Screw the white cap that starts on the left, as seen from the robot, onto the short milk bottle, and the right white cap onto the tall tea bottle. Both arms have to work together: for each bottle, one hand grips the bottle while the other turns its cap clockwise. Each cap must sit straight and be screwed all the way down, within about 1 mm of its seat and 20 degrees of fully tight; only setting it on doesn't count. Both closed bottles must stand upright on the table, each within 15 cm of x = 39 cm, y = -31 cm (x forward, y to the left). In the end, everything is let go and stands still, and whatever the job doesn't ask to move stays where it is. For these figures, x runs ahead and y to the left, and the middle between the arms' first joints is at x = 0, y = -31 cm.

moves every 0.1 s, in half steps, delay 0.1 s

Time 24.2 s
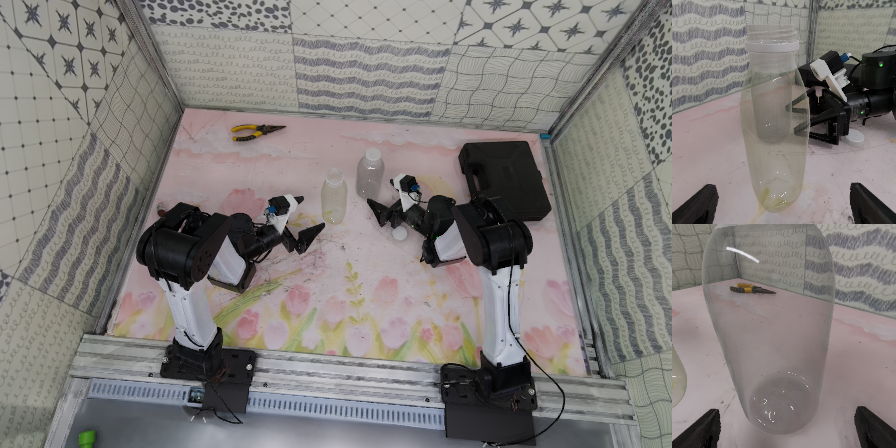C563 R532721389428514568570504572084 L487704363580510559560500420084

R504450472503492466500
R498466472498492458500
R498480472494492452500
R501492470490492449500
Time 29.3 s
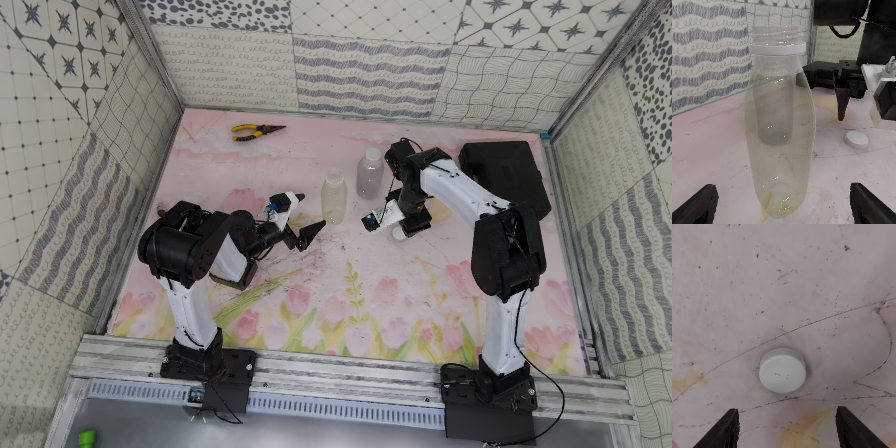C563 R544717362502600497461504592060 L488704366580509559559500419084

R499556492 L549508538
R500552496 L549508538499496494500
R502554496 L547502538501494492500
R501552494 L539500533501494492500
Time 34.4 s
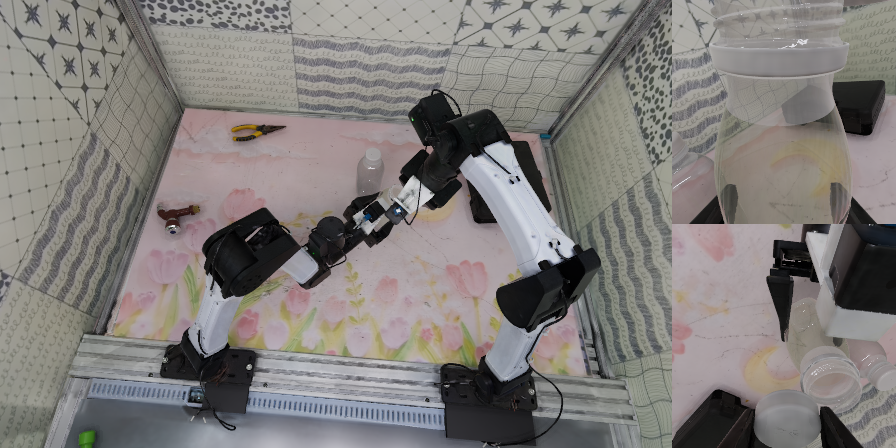C563 R541671355491598515428483567039 L533697365575501567564525428058

R488478501509492507490 L506516499501502506490
R492478503508494505490 L498508502
R494478503508496503490
R496480502508498503490
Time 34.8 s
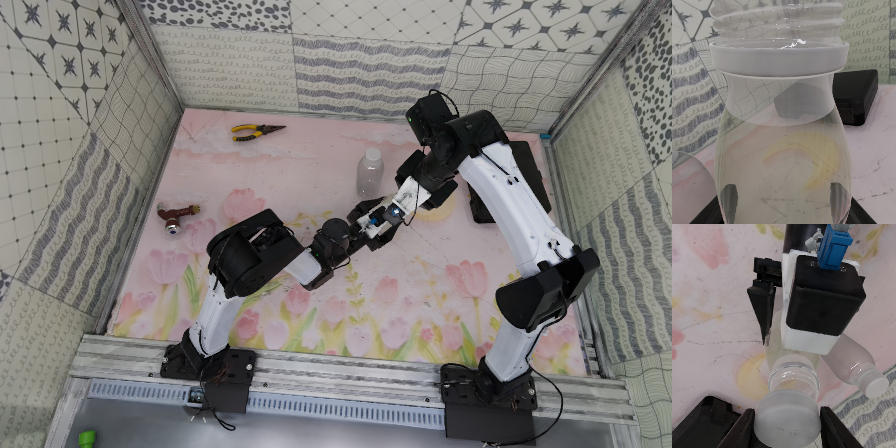C563 R539671355488598516426481564039 L534700364576504565562528427058

R498482500508498501490
R500486500
R502494500
R502502502
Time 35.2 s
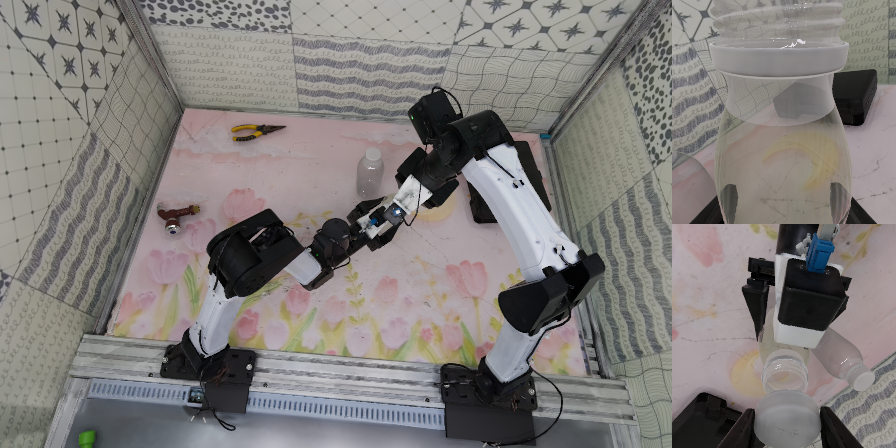C563 R539668355486597519426477563039 L535700364576504565562528426058

R502506502
R502506502
R502506502
R502506502
R502506502
R502506502
R502504502
R502504500
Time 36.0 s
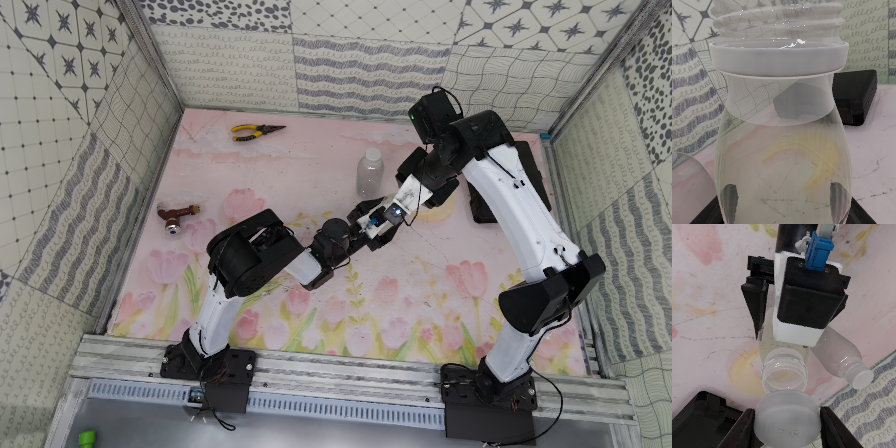C563 R539668355487597520425477563039 L535700364576504565562528426058

R500504500
R500504500
R500504500
R500504500
R500504500
R498510498500502498505
R498514498502502496500
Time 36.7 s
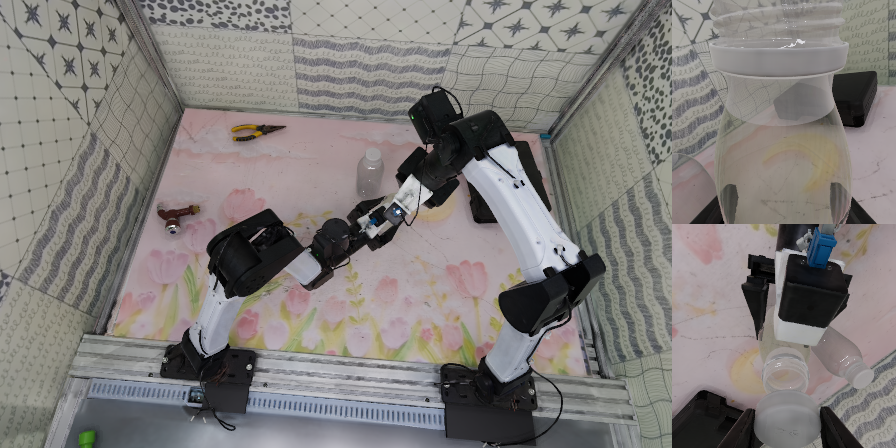C563 R539668355487597520425477563039 L535700364576503565562528427058

R496522500
R496518502
R499514506504504500500
R499510508506504501500
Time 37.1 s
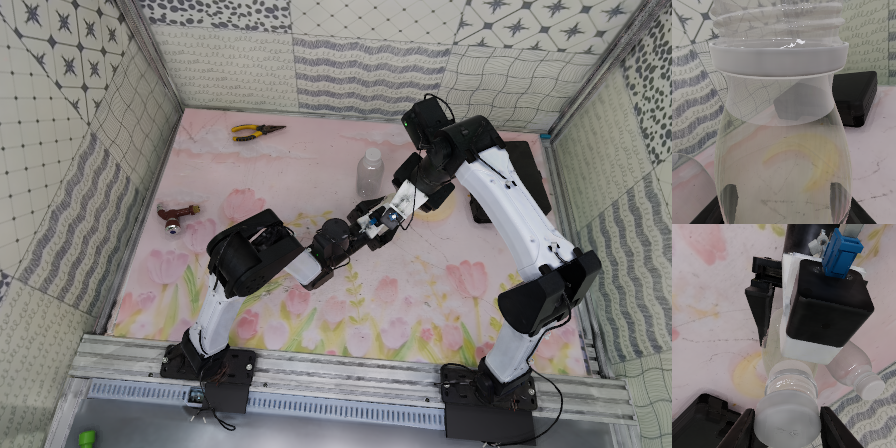C563 R538672355490598518424480563039 L535700364576503565562528427058

R497510506506504501500
R496512502
R498510502
R496512500 L500494502
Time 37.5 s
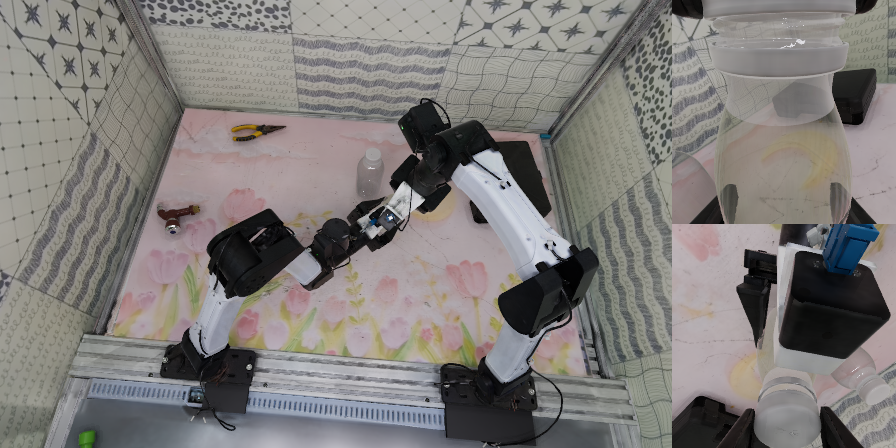C563 R538676357490598520425480563039 L535701364576504565561528426058

R496514502 L500492502
R494516503 L500490502
R494518503 L500486500
R494522503 L500482500504500496490
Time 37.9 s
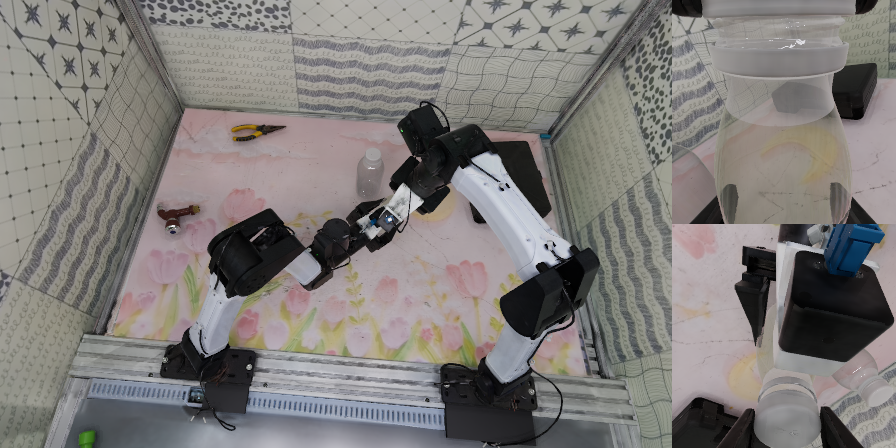C563 R538677357490597521425479563039 L534702364576507565561528426058

R494518501 L500478502506500495490
R496516500491546513500 L502476502505500494490
R496514498484590523500 L504474500505500494490
R496514496479626534500 L504474500505500494490
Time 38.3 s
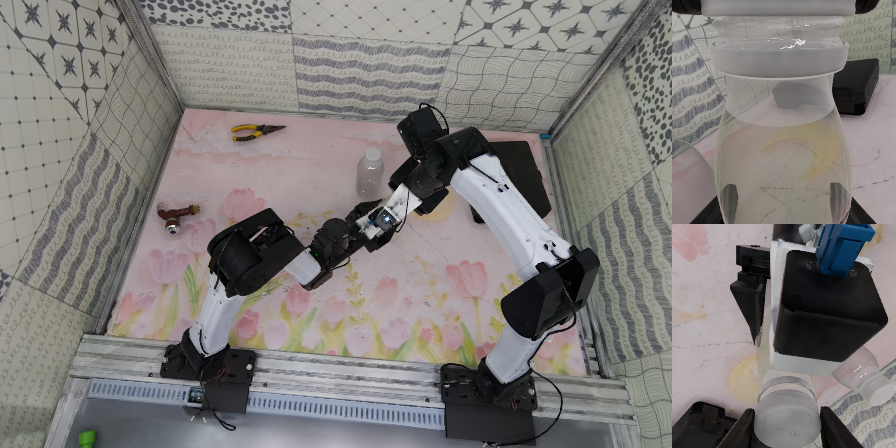C563 R538678358490597522431477569039 L533703364575508566562528426058

R496514498475646538500 L504474500505500494490
R498514496473656540500 L504474500505502494490
R498514496472662543500 L504474500505502494490
R500514496469664541500 L504480500504502496490
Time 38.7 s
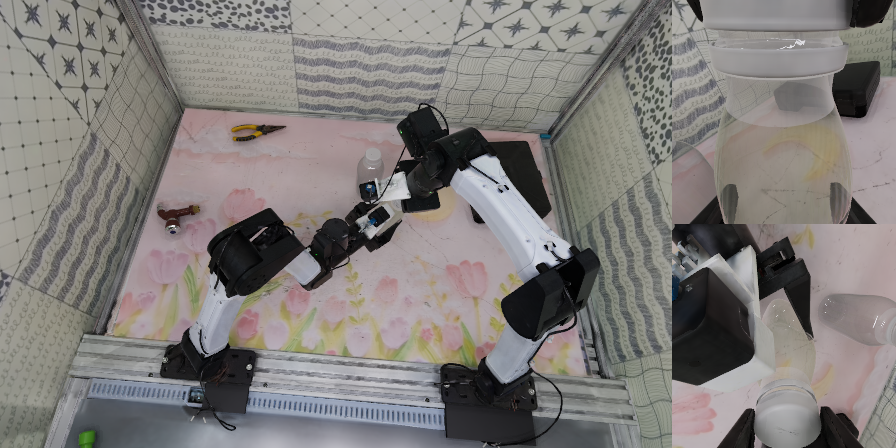C563 R537678358487597521492478597039 L533702365575506566562528427058

R502514496469664541500 L504486500
R502514496469664541500 L504486500
R502514496470666543500 L504486500
R502514496470666543500 L504488500
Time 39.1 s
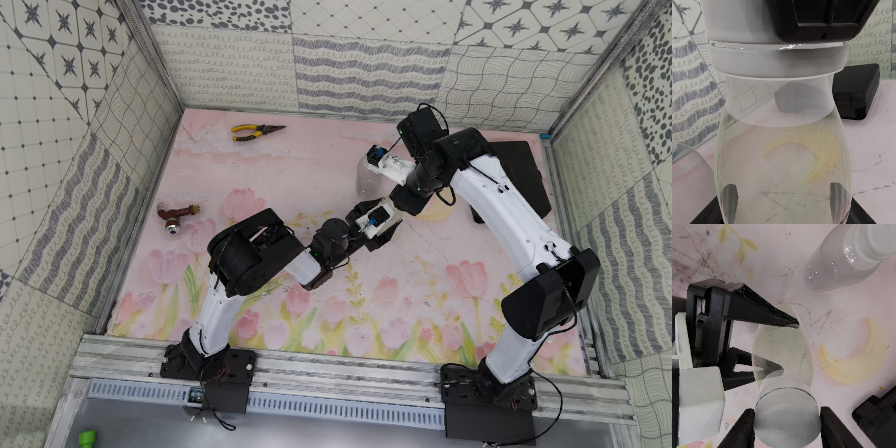C563 R537678358484596521565494576039 L534702364575506566562528427058

R502516496470668543500 L502488500
R502516498470668543500 L502488502
R500516500470670543500 L500488502
R500516500470672543500 L500490504
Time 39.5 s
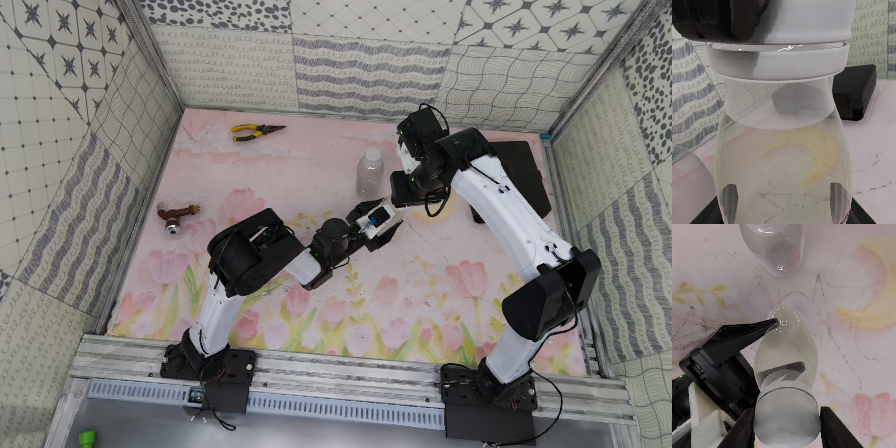C563 R537678357482596522598516510039 L534702364576505565561528426058

R500500500500500500500 L498490504
R500500500500500500500 L495488510504492496490
R498500502502490498500 L493488511504492496490
R502504496 L496492504
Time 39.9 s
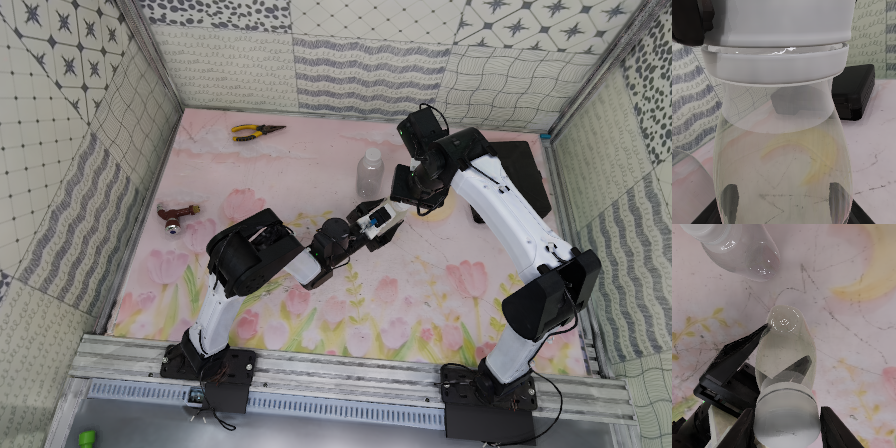C563 R537678356482595524597522486040 L534701364576506564560529426057

R500512496 L498494502
R500518496 L498496502
R500524498 L500496502
R500526498 L500496502
R500524498492518505500 L500496500
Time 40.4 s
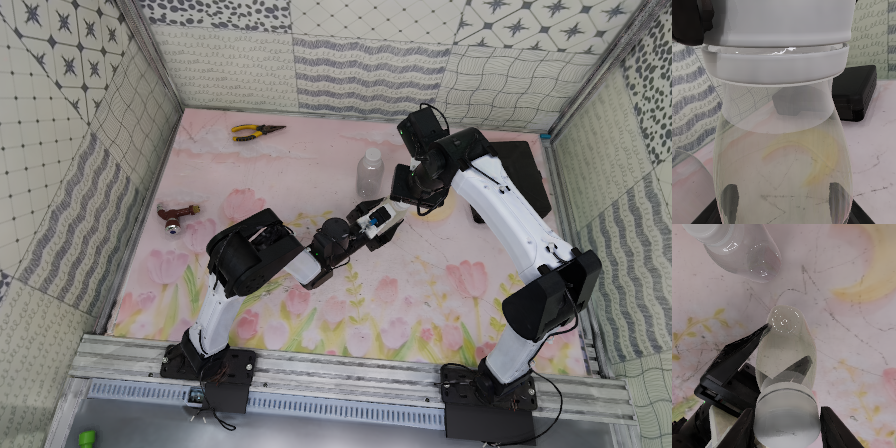C563 R537677357482595524597522486040 L534701364576505565561529426057

R500524498489536509500 L500496500
R500524498487552511500 L500496500
R500500500500500500500 L500496500
R500500500500500500500 L498496502
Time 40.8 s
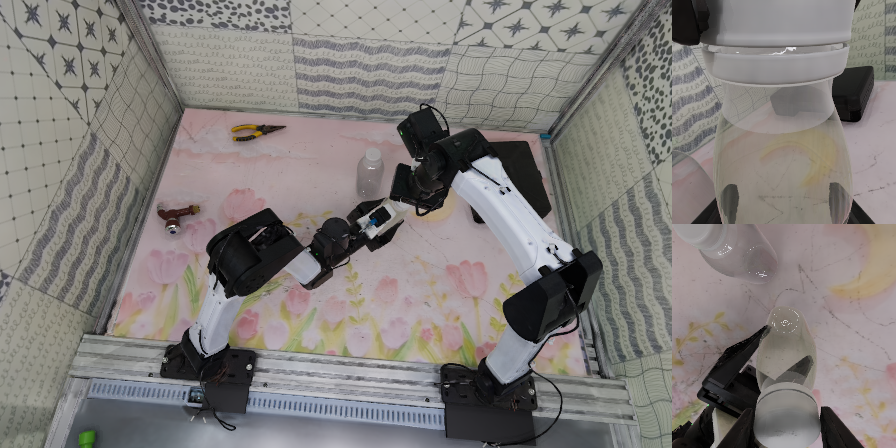C563 R537677356482595525595523480039 L535701364577505564560528425057

L496496504
R500504498
R500506498
R500506496
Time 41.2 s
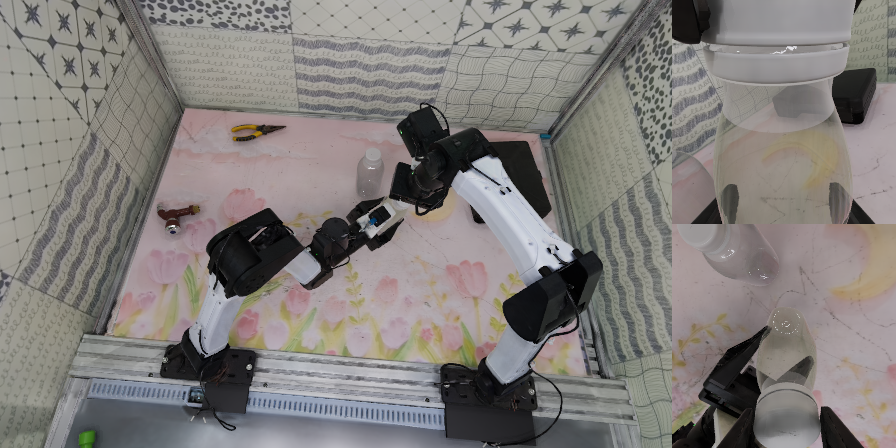C563 R537677357482595526595523481039 L534701364576504565561528426057

R502506496498500500521
R502504496496500500521
R503494494496500500513 L500510498
R505482490 L497560494488500521490
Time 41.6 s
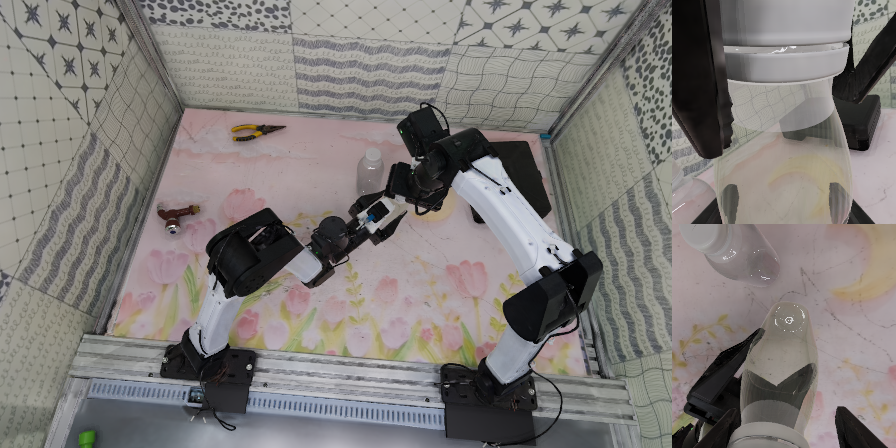C563 R537677357481595526595524481059 L535692365576492565564526428057

R512462479 L497572494482500522490
R520446472 L498578496478500522490
R532440457 L496592498463500513490
R545442442 L494602501448500506490
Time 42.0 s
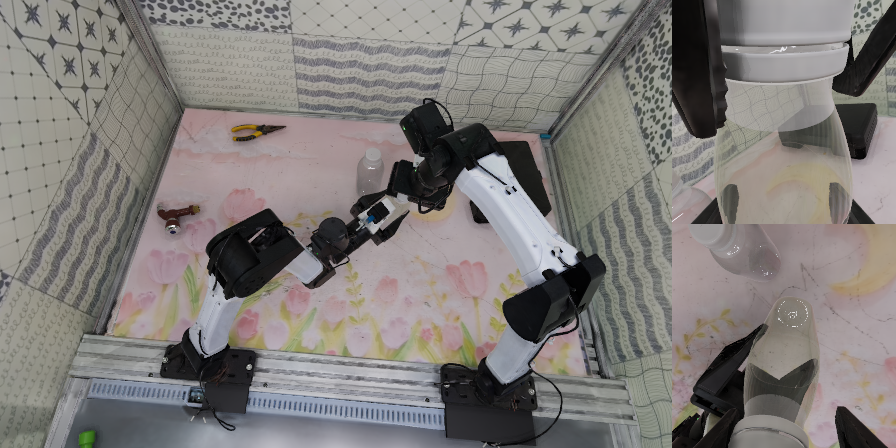C563 R537672355481595525595524481059 L536690364577490563564525427057

R551452435 L494612503442500503490
R554454427 L487620511438496501490
R551464439 L478624522445492509490
R548476452497502492500 L473626530451486514490
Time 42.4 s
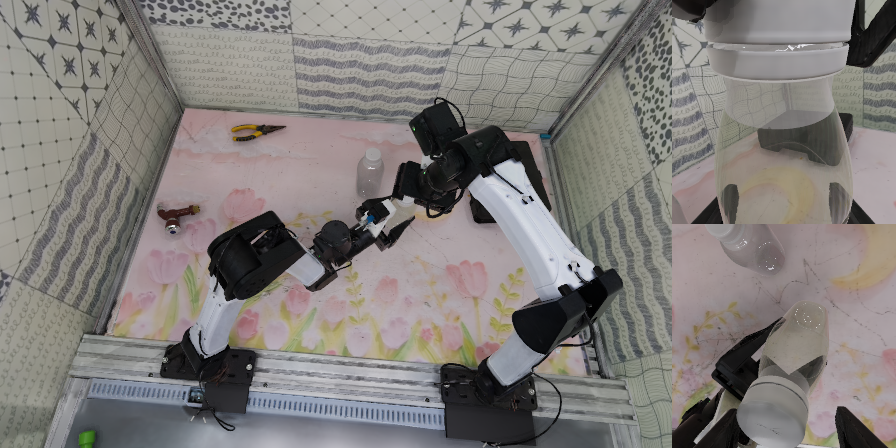C563 R539667350477594526594528483059 L539691359581490558559511420057

R543488466495504490500 L469622533459484518490
R527492486499502494500 L487610511470494523490
R518494494 L494604499474498524490
R516492499 L498598496478500526490
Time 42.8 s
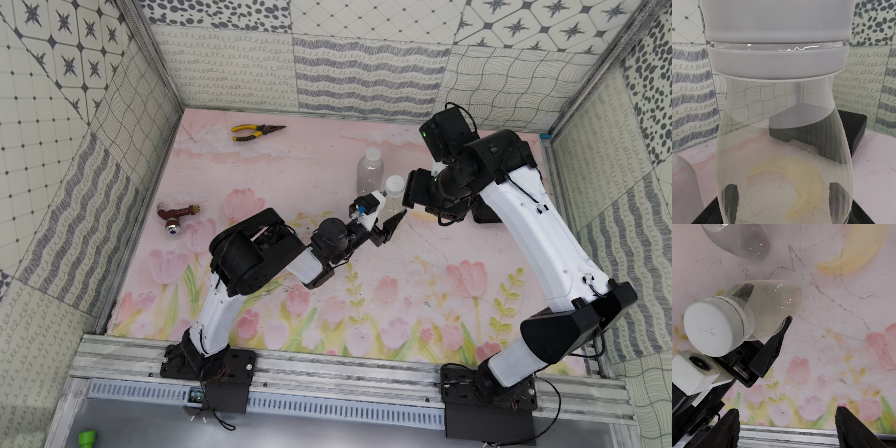C563 R543666345480595523595524481059 L535694365576493565565500424057

R514492499 L499598494478502526490
R510492499 L499592494480502526490
R504492500 L500570496484502521490
R500496500 L502544496489502515490
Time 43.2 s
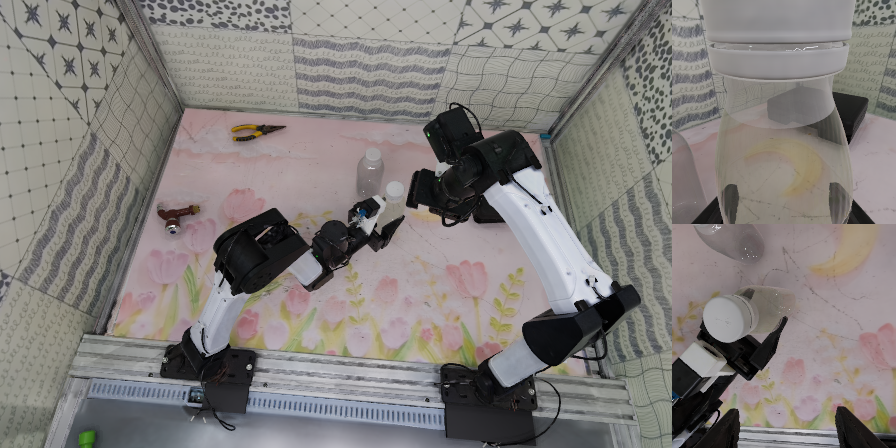C563 R545665344482595524595523481059 L535702364576502565565500424057

L500522498495500508490
L500510500
L500506500
L500506500
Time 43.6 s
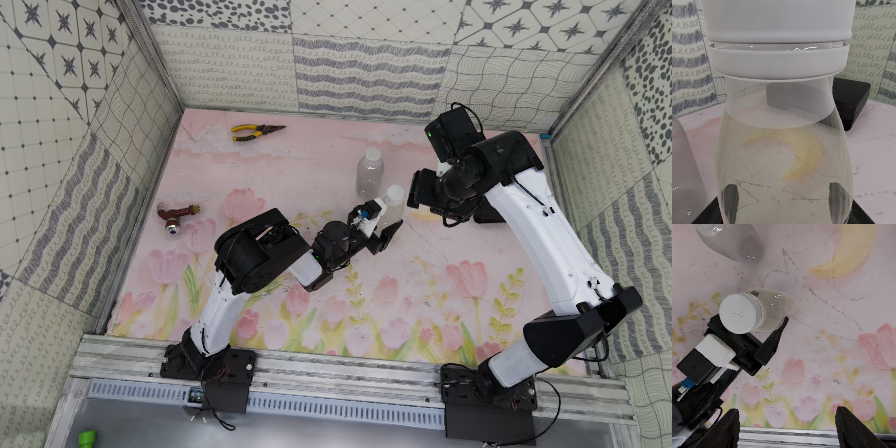C563 R545665344482595524595523481059 L535706364576507565565500424057

L500506500
L500506500
L500506500
L500504500
L500506500
L500506500
L500504500
L500504500
L500504500
L500504500
L500504500
L500504500
L500504500
R500500502500500500526 L500504500498500502529
R500500502500500500526 L500504498498500502529
R500500502500500500514 L495504494498500502525
L489484491504500496500
